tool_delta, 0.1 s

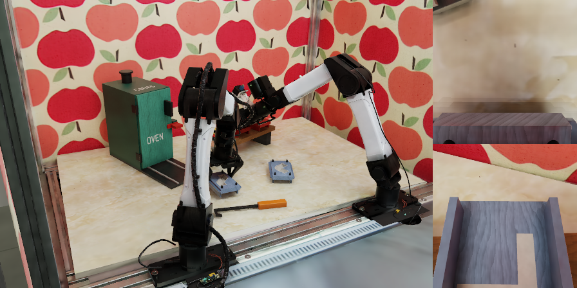R 75 515 1403, -57 56 60, 72 -1 69, 78. L 7 598 1120, -12 98 19, 90 3 43, 78. Camera 632, 0 40 92, 100 0 0

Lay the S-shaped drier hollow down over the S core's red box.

R492502505500498501490 L509501470499503500490
